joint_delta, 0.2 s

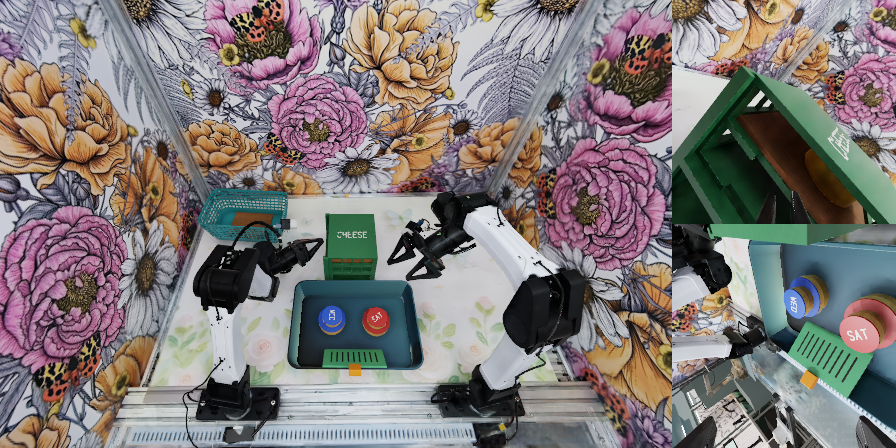R joints 12 99 90 -86 -51 10, 259 -112 236, -21 75 -62, -11 -65 -75, 82. L joints -8 122 43 82 51 -44, 421 106 134, 51 -86 3, -66 -37 66, 10. Camera -133 47 886, 64 1 -77, -1 -100 -2

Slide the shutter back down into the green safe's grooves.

R500500500500500500501 L548413450402564564501
